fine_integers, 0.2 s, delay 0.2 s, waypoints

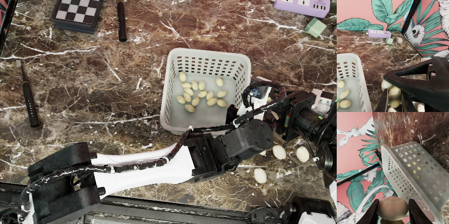R 264 -236 171, 69 54 -48, -56 -2 -83, 40. L 249 -221 184, 72 -59 -35, -52 -80 28, 17. Camera -10 -7 883, 33 0 -94, -1 -100 -1
26444,-23550,17120,-16987,12158,-3482,4048,24900,-22126,18429,21733,-4194,13503,1674

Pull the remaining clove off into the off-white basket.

27087,-23356,16835,-16911,10418,-1466,0,23443,-21207,19362,21802,-4166,13468,0
